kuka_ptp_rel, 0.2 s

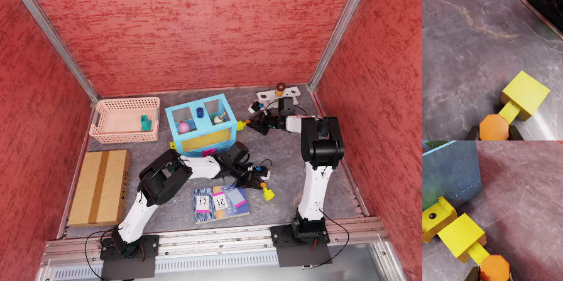R joints -2 124 74 -3 -49 -44, 486 -197 43, 43 73 -53, 86 -50 1, 21. L joints -56 131 80 3 46 38, 192 -195 24, -33 -79 -52, -92 38 0, 21. Camera -119 4 887, 53 -1 -85, -6 -100 -2

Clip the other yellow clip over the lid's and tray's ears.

R: GRIP(10.5)
L: PTP_REL {A1 -0.62, A2 -5.54, A3 -3.24, A4 -0.22, A5 -2.38, A6 -3.23}
L: GRIP(10.7)
